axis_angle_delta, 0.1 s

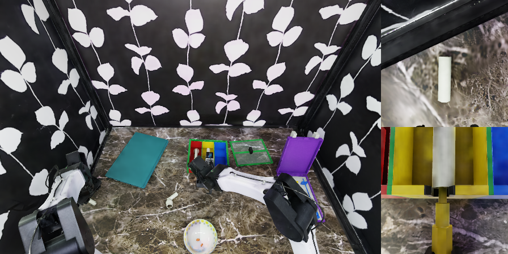R 379 -5 43, 53 -2 -85, -6 -100 -1, 14. L 276 490 89, 13 30 -95, 91 -41 0, 36. Camera -60 57 836, 70 2 -72, 2 -100 -1

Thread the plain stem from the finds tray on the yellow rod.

right position: -3.1 0.1 0.7; rotation: -0.12 0.89 -0.45 1.4; gripper: 0.0
left position: 0.0 0.0 0.0; rotation: 0.95 -0.20 0.23 0.1; gripper: 3.6
